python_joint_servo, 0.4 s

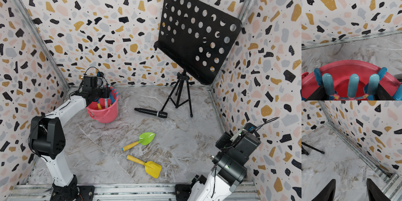R joints -45 34 60 -62 -7 3, 147 -423 284, 66 -48 -58, -65 -75 -11, 50. L joints -11 109 87 -15 0 1, 539 206 188, 79 -14 -59, -18 -98 -1, 63. Camera -134 -67 881, 64 -2 -76, -1 -100 1
right.servo_j([-0.783, 0.597, 1.047, -1.082, -0.128, 0.049])
right.gripper.move(0.050)
left.servo_j([-0.195, 1.904, 1.519, -0.257, -0.005, 0.025])
left.gripper.move(0.063)

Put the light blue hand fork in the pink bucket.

right.servo_j([-0.735, 0.555, 1.015, -0.972, 0.020, 0.028])
left.servo_j([-0.187, 1.930, 1.537, -0.258, -0.004, 0.023])
left.gripper.move(0.022)
